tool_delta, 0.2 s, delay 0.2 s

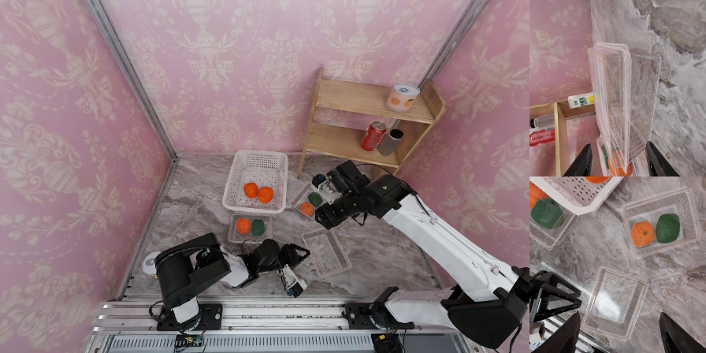R 202 569 310, -19 93 30, 83 -1 56, 74. L 137 727 225, 90 35 25, -34 94 -10, 50. Camera 798, 0 77 63, 100 0 0

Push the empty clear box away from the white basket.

R500500500500500500501 L498499532499497499501
